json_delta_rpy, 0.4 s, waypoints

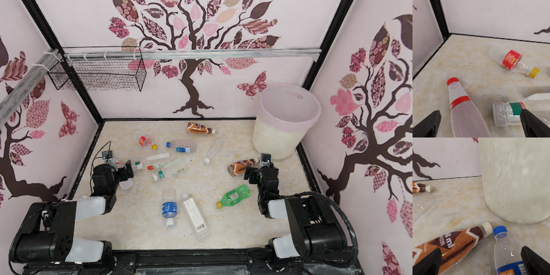R 358 -299 100, 93 -5 -36, -7 -100 -4, 89. L 375 333 109, 91 15 -39, 17 -99 1, 89. Camera -115 -58 887, 63 -1 -77, -2 -100 -1

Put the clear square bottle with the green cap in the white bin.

{"right": {"position": {"x": 18.8, "y": 39.7, "z": 62.9}, "rotation": {"roll": 1.6, "pitch": -5.4, "yaw": -0.2}}, "left": {"position": {"x": 14.7, "y": -13.5, "z": 27.5}, "rotation": {"roll": 3.2, "pitch": 5.7, "yaw": -10.2}}}
